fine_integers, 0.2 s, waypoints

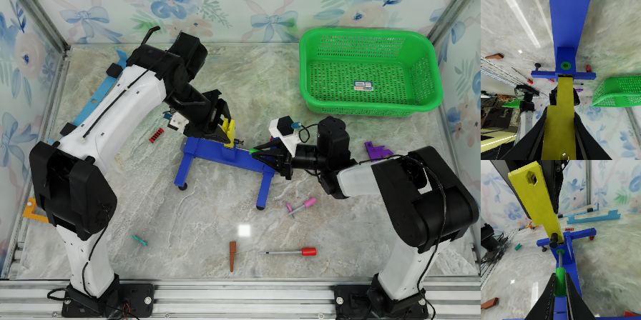R 333 -34 101, 19 96 -21, 93 -24 -26, 14. L 346 38 181, -15 -59 -79, 97 -25 0, 33. Camera -2 0 844, 39 1 -92, 0 -100 -1
33331,-3394,10115,-16307,-10049,-10489,1418,34592,3799,18108,20972,16130,-7129,3276

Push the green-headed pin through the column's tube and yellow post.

33331,-3393,10116,-16310,-10040,-10482,0,34591,3799,18118,20972,16130,-7129,4546
